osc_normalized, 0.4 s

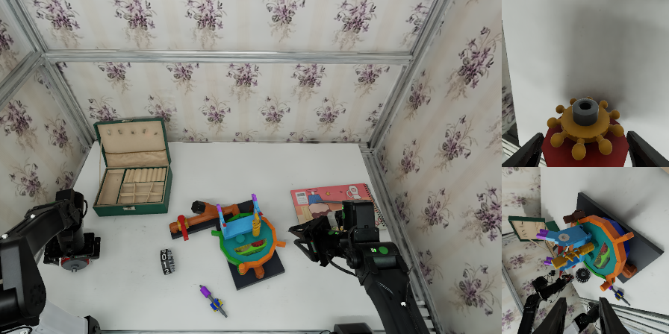R 233 -189 193, 47 63 -62, -52 -37 -77, 31. L 234 430 42, -6 30 -95, 25 -92 -31, 81. Camera -113 -62 867, 65 -1 -76, 0 -100 2

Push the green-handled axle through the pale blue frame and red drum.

[0.275, -0.217, -0.066, -0.089, 0.151, -0.219, 0.06, 0.007, -0.048, 0.139, 0.000, 0.000, 0.000, -0.81]
